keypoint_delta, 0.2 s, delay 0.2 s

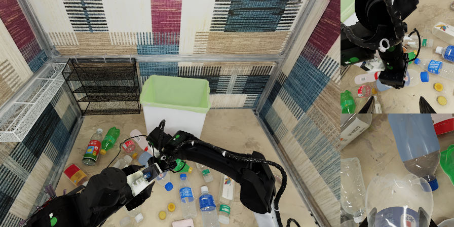R -47 692 347, -35 93 5, 83 29 48, 51. L -67 516 240, 51 52 68, 55 41 -72, 52. Camera 804, 1 71 70, 100 -1 0

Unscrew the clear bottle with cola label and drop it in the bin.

R533468511521504549458486487 L513506515483517500524472501
